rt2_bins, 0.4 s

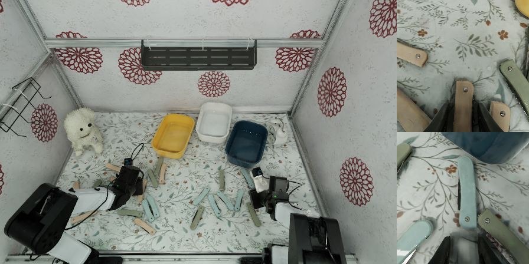R 278 -295 14, 61 20 -77, 31 -95 0, 36. L 322 218 14, 64 6 -77, 8 -100 -1, 34. Camera -130 -62 893, 64 0 -77, 0 -100 0

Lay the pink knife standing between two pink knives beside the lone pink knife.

0 129 128 129 129 126 129 156 128 128 128 128 128 128 255
